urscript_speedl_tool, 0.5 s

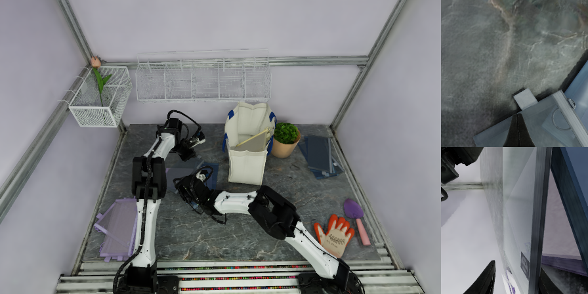R -182 856 488, -66 44 61, 32 90 -30, 42. L -129 879 657, 42 88 24, 52 -2 -85, 0. Camera 900, 0 78 63, 100 0 0

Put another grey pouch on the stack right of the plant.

speedl(in_tool([0.000, 0.000, 0.002, 0.00, 0.01, 0.00]), a=5) # right
rq_move(157) # right
speedl(in_tool([0.000, 0.000, 0.000, 0.00, 0.00, 0.00]), a=5) # left
rq_move(255) # left
